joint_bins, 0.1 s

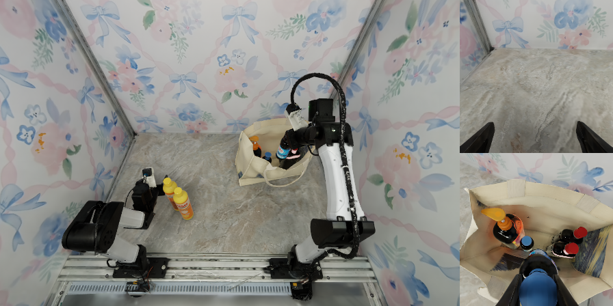R joints 0 91 115 -71 -11 -20, 387 -273 359, 65 20 -73, 38 -92 9, 31. L joints -2 88 13 59 -8 -1, 362 311 93, 95 10 -29, 10 -99 -2, 92. Camera -126 -41 889, 63 0 -78, 0 -100 1

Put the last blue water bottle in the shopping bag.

128 128 126 129 127 127 0 128 128 128 128 128 128 255
